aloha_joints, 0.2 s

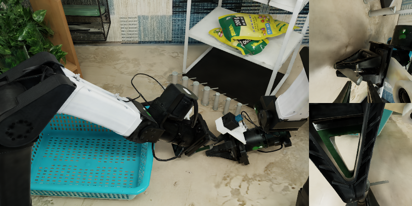R joints 3 111 39 -13 -69 -87, 246 -130 21, -5 94 -35, 100 5 1, 13. L joints -58 108 58 9 10 -74, 235 -122 69, 23 -73 -65, 11 -64 76, 28. Camera -244 0 713, 69 2 -72, 2 -100 -2
[-1.007, 1.880, 1.012, 0.157, 0.181, -1.296, 0.29, 0.060, 1.935, 0.683, -0.232, -1.210, -1.512, 0.14]

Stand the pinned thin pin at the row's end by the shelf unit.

[-1.057, 1.697, 0.919, 0.056, 0.164, -1.332, 0.30, 0.061, 1.910, 0.683, -0.264, -1.213, -1.512, 0.00]
